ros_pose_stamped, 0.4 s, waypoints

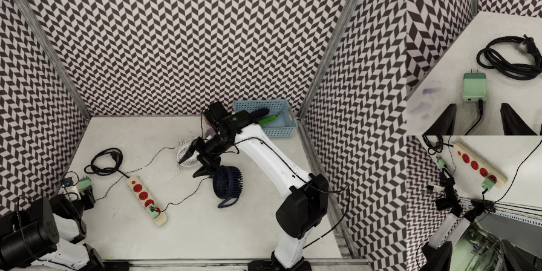R 254 -4 268, -20 72 -67, -42 -68 -60, 60. L 282 442 49, 86 28 -44, 31 -95 1, 55. Camera -115 -55 875, 64 1 -77, 0 -100 -1
right_pose: {position: {x: 0.2545, y: -0.0041, z: 0.2684}, orientation: {x: -0.900, y: 0.161, z: 0.176, w: 0.366}}
right_gripper: {position: 0.0601}
left_pose: {position: {x: 0.2815, y: 0.4418, z: 0.0493}, orientation: {x: -0.836, y: -0.137, z: -0.525, w: 0.081}}
left_gripper: {position: 0.0548}

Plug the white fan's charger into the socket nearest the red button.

right_pose: {position: {x: 0.2544, y: -0.0042, z: 0.2683}, orientation: {x: -0.900, y: 0.161, z: 0.176, w: 0.366}}
left_pose: {position: {x: 0.2858, y: 0.4442, z: 0.0515}, orientation: {x: -0.833, y: -0.137, z: -0.530, w: 0.084}}
left_gripper: {position: 0.0556}
